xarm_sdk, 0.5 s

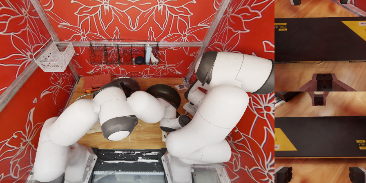R 269 -473 47, -25 29 -92, 78 62 -1, 78. L 178 -366 47, 19 -23 -96, -78 -63 0, 0. Camera -121 -51 876, 62 0 -78, 1 -100 0
right.set_servo_cartesian([268.7, -472.8, 47.0, -179.1, -22.4, 128.3])
right.set_gripper_position(850)
left.set_servo_cartesian([178.5, -365.9, 46.6, -179.9, -17.2, -51.3])
left.set_gripper_position(4)

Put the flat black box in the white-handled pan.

right.set_servo_cartesian([268.5, -476.3, 18.5, -179.9, -23.2, 129.2])
left.set_servo_cartesian([179.2, -370.3, 20.3, -180.1, -17.3, -50.7])
left.set_gripper_position(22)
